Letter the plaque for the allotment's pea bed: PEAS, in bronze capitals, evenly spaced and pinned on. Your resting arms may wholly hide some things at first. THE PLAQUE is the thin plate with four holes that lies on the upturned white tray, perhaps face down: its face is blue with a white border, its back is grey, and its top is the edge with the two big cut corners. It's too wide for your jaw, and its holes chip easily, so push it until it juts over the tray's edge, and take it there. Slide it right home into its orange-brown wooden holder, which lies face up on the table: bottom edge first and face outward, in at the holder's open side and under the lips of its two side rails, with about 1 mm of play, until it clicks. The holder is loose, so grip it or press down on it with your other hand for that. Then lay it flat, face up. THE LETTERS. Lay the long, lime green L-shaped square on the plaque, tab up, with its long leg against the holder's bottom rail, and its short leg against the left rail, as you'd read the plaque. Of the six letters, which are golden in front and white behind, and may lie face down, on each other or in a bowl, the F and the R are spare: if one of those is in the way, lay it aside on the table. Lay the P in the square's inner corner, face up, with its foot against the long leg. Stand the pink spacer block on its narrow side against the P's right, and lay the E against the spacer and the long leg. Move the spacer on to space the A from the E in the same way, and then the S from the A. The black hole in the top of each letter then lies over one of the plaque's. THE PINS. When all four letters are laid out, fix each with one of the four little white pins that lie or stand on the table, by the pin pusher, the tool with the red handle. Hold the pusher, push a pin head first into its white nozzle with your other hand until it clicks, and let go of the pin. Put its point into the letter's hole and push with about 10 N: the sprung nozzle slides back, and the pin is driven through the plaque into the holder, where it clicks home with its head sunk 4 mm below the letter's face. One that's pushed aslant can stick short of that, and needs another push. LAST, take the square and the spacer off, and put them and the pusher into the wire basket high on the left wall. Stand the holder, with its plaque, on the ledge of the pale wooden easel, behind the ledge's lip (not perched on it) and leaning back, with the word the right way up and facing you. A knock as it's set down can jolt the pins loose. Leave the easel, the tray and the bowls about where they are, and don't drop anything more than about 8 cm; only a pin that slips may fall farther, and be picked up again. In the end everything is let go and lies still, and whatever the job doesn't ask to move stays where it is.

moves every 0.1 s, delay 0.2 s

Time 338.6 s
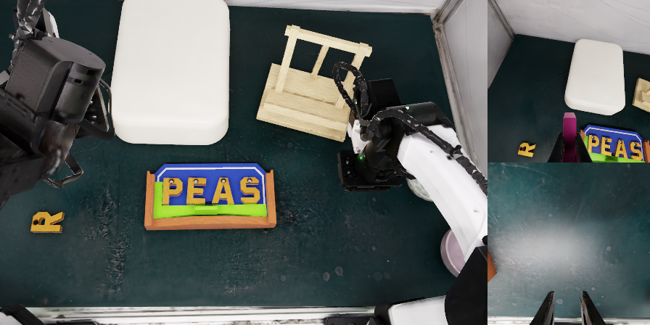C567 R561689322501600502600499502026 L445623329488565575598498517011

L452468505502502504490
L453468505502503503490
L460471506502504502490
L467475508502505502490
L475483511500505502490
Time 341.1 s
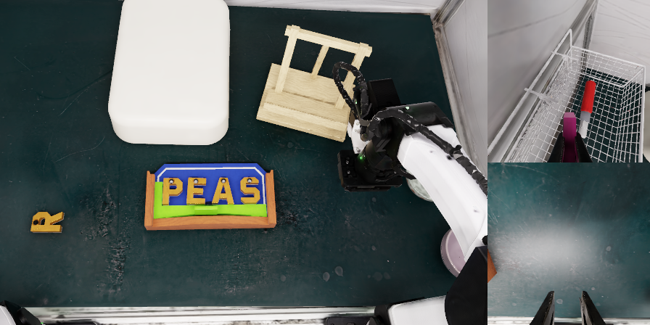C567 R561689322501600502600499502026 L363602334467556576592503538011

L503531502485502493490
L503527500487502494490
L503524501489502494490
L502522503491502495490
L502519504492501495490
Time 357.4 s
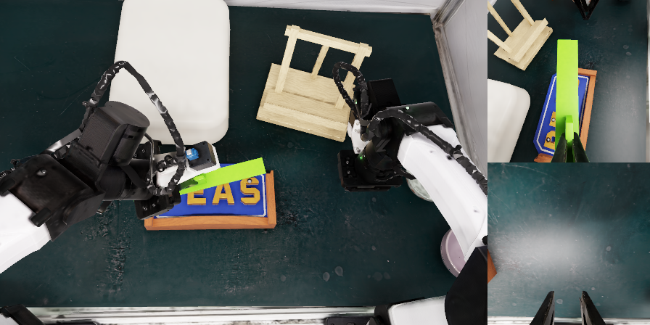C567 R561689322501600502600499502026 L488661312566571525524512404007

L470465506501486500494
L469465506501486500494
L468465506501486500494
L467465506501485499494
L466465505501485499494
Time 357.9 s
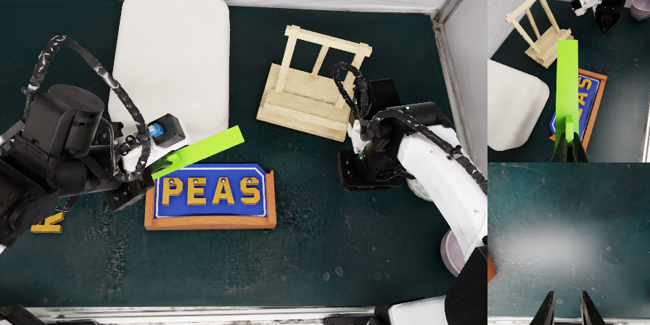C567 R561689322501600502600499502026 L478644314563567539540515410007

L467467505501486499494
L466467505501486499494
L465468505501486499494
L466470505501486499494
L466469504501486498494
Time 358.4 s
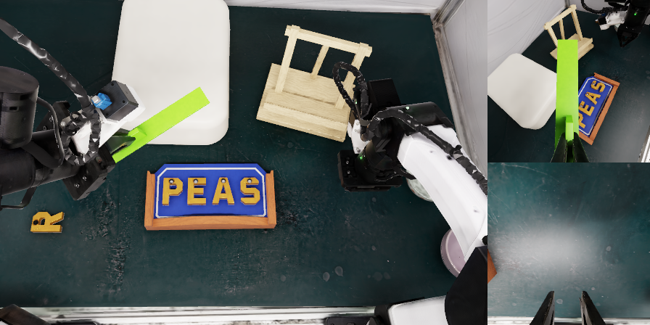C567 R561689322501600502600499502026 L467630316559563551554517417007

L465469503501487498494
L465470503501487498494
L467471502502488498494
L468473502501489497494
L469475503500489497494
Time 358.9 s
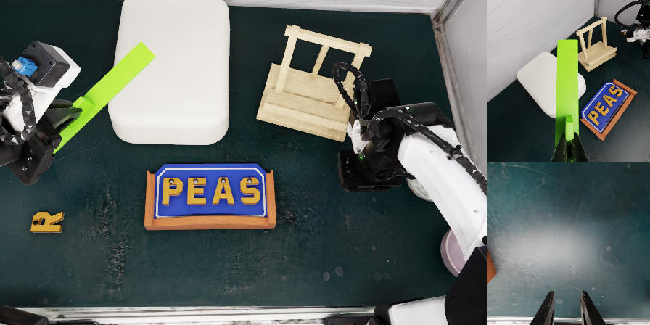C567 R561689322501600502600499502026 L451615318549557566570519432007

L468475505500489497494
L469476505501490497494
L469478504501490497494
L469478504501491497494
L468477504501491497494
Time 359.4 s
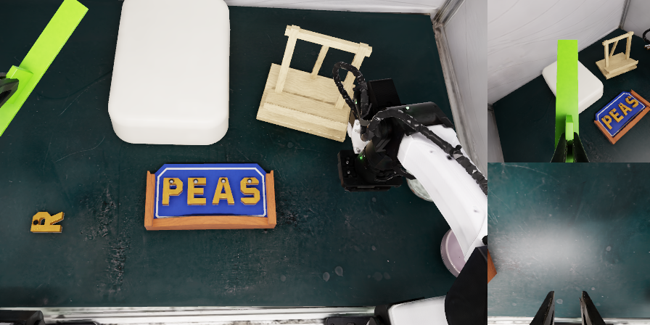C567 R561689322501600502600499502026 L437603319538552577583518447007

L469478505501491497494
L468480505501491497494
L467482505501491496494
L467482505501491496494
L466483505501491496494
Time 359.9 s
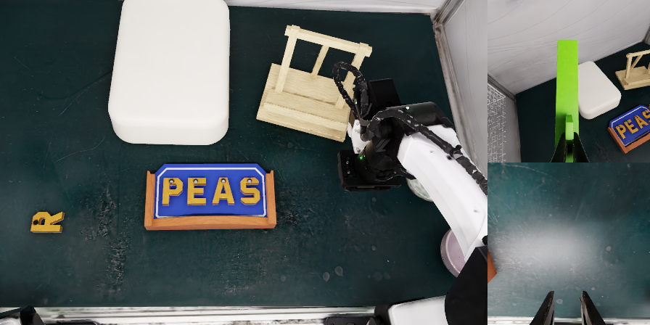C567 R561689322501600502600499502026 L422592320525546585592517464007

L465484506502491496494
L465486506502491495494
L464487506502490495494
L462487506502490494494
L461489506502489494494
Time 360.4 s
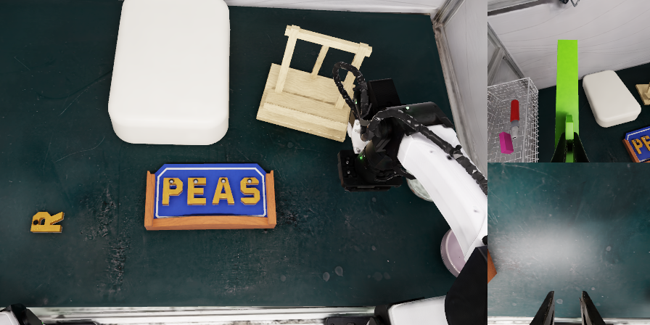C567 R561689322501600502600499502026 L406584321511541591597515481007

L459492507502489493494
L458495507502489493494
L457496507503489493494
L455500507503488494494
L453502507504488495494
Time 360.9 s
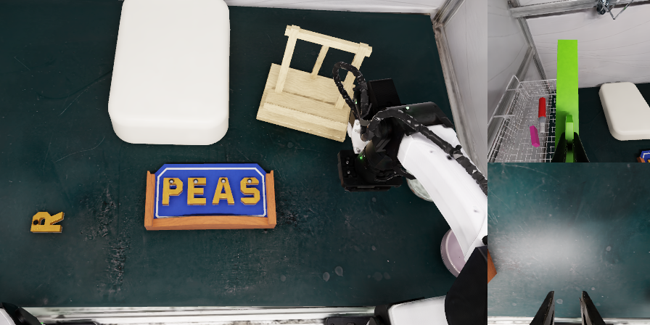C567 R561689322501600502600499502026 L390579321497536593599510499007

L452503508505488496494
L456511506503489498494
L463515504501491500494
L476508501501494502494
L484513500496496503494
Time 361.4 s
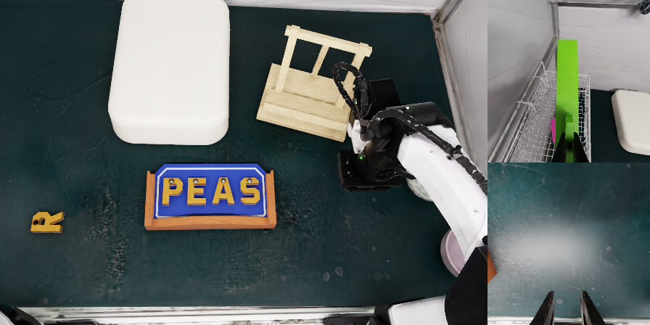C567 R561689322501600502600499502026 L373586322487538592599500514007

L490522500490497503494
L492536500484498501494
L493547499480498499494
L493552500478498497494
L491552500478498497494
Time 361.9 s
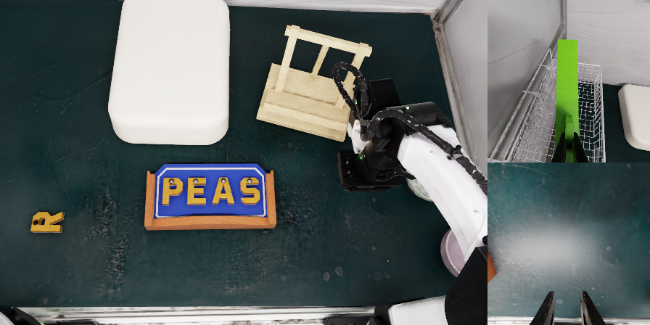C567 R561689322501600502600499502026 L370592322484545588598501518007

L491545500481498498494
L492533499486499499494
L493527498488499499494
L493524499489499499494
L494525500489500499494
